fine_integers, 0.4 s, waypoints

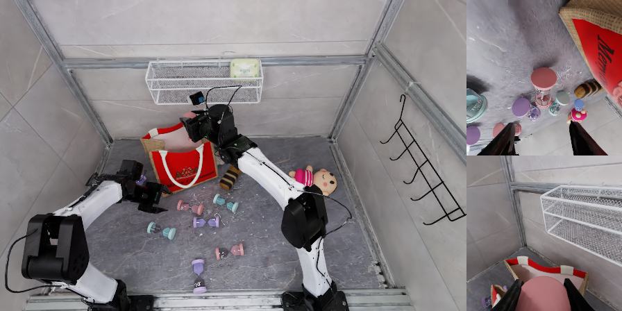R 494 90 370, 71 69 -14, 69 -72 -5, 42. L 330 196 101, 21 -54 -82, 89 -24 39, 55. Camera -110 -51 897, 64 -1 -77, -2 -100 -1
49370,8977,36984,-19137,-7130,-16306,4213,32977,19625,10143,20865,14429,-1877,5535

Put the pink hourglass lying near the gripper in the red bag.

53336,11703,36442,-19241,-6715,-16406,0,32968,19631,10144,20866,14429,-1878,5552
